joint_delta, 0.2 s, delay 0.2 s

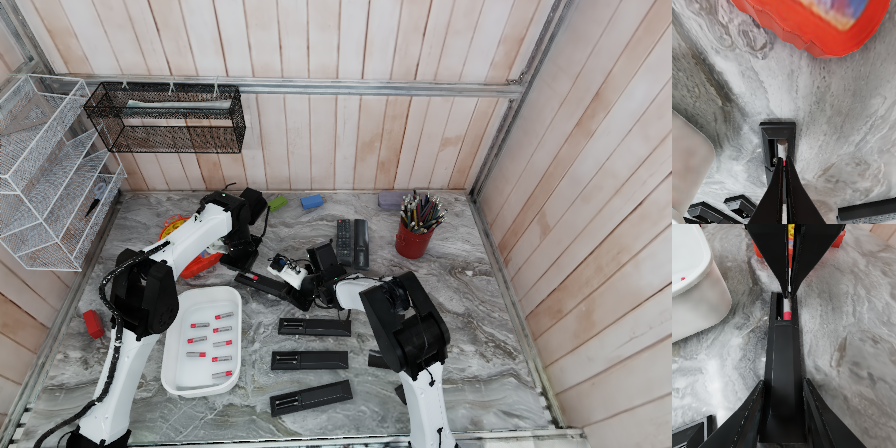R joints 30 123 70 5 -29 -29, 402 17 20, 27 72 -64, 94 -35 1, 40. L joints -22 141 128 -76 0 -92, 447 120 41, 2 -1 -100, 94 -35 2, 3. Camera -86 -97 879, 64 -1 -77, 2 -100 3

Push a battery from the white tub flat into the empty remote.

R500500500500500500488 L500537494504502502499
